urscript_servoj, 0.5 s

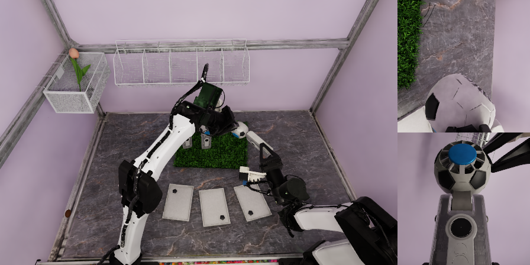R joints 29 82 15 79 14 -109, 343 -169 222, 95 23 21, -26 22 94, 47. L joints -35 121 128 -52 24 -53, 420 -70 263, 29 -70 -65, 2 -68 74, 18. Camera -120 67 878, 64 -1 -77, -2 -100 -1
servoj([0.5027, 1.4240, 0.2618, 1.3848, 0.2505, -1.9024]) # right
rq_move(128) # right
servoj([-0.6184, 2.1197, 2.2374, -0.9023, 0.4158, -0.9317]) # left
rq_move(207) # left

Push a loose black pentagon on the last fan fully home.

servoj([0.4995, 1.4231, 0.2561, 1.3498, 0.2798, -1.9081]) # right
rq_move(251) # right
servoj([-0.6146, 2.1261, 2.2535, -0.9330, 0.4105, -0.9327]) # left
rq_move(224) # left
